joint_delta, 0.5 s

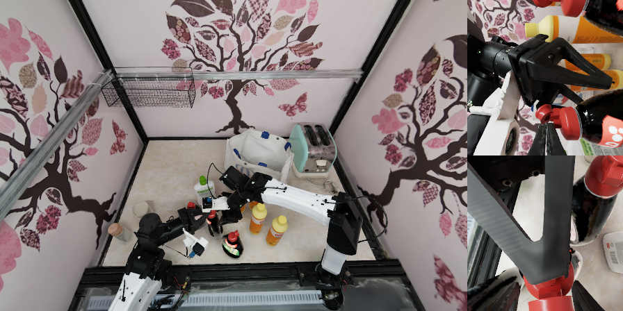R joints 55 104 87 -48 -27 -39, 179 94 156, -17 58 -80, 98 20 -6, 55. L joints -13 18 13 -2 46 94, 172 137 213, 50 -86 -9, -4 8 -100, 0. Camera -107 49 856, 64 -2 -76, -3 -100 0

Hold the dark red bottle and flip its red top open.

R487475606383512480501 L515490509484508496500
